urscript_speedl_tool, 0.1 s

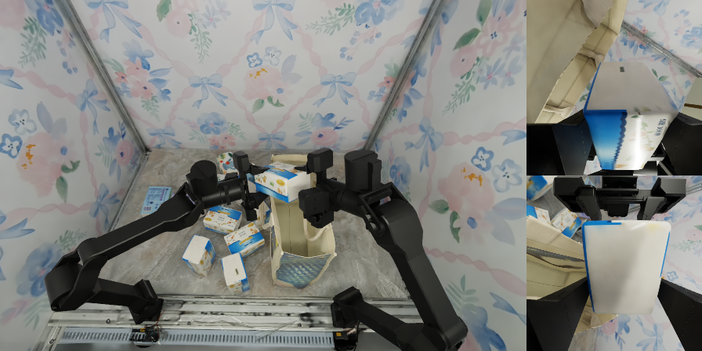R 99 467 363, -59 47 66, -13 -86 49, 72. L 25 499 392, 92 8 38, -13 -86 50, 51. Camera 867, 1 77 63, 100 -1 0

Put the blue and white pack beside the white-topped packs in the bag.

speedl(in_tool([0.003, -0.004, 0.001, 0.02, -0.03, -0.02]), a=5) # right
rq_move(165) # right
speedl(in_tool([0.000, 0.000, 0.000, 0.00, 0.00, 0.00]), a=5) # left
rq_move(225) # left
